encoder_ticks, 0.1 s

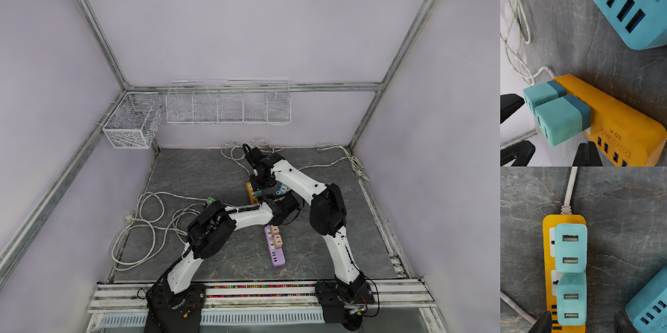R joints 37 129 118 -63 6 20, 413 -13 103, 28 8 -96, 27 -96 0, 48. L joints -58 124 88 -33 -50 27, 360 -22 69, 77 21 -61, -59 -15 -79, 0. Camera -109 41 884, 63 -1 -77, -2 -100 0
2474,3520,3388,1331,2122,2280,48,1389,3464,3051,1676,1476,2351,0

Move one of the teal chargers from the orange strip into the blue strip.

2475,3521,3391,1336,2118,2280,48,1389,3463,3051,1677,1471,2356,0
